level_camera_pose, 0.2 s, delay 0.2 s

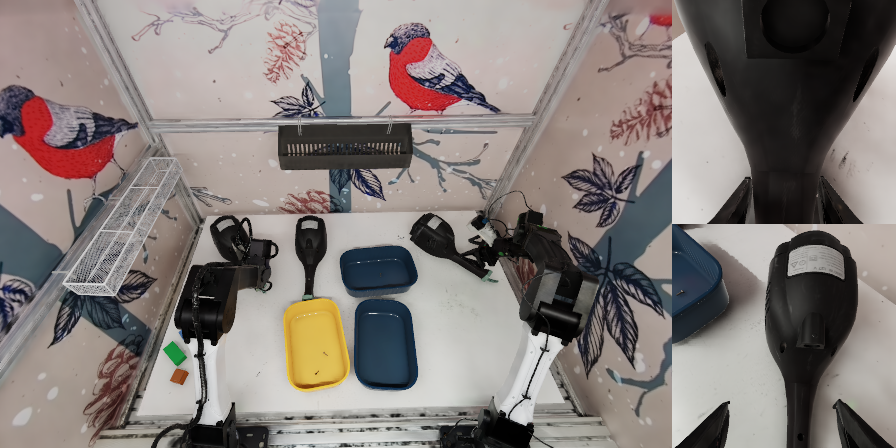R 426 784 600, -59 66 47, 62 -1 79, 72. L -309 877 599, -48 66 58, 78 2 62, 44. Camera 896, 0 74 67, 100 0 0
R607696400441566547562499579072 L423719400452566558578502562044

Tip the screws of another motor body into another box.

R607696400441566547562499579073 L423721401455566559579499561000
